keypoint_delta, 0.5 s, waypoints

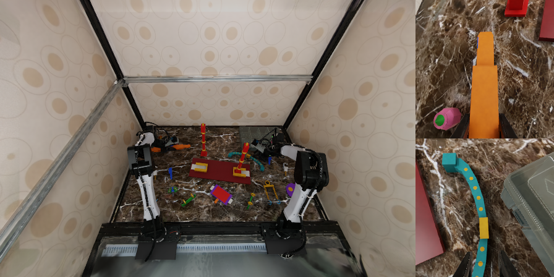R 317 834 566, -53 76 37, 52 -6 85, 25. L -232 842 631, 66 70 27, 14 24 -96, 27. Camera 897, 0 76 65, 100 0 0

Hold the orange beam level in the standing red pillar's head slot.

R500500500498500496502500503 L502467393485500542497490512
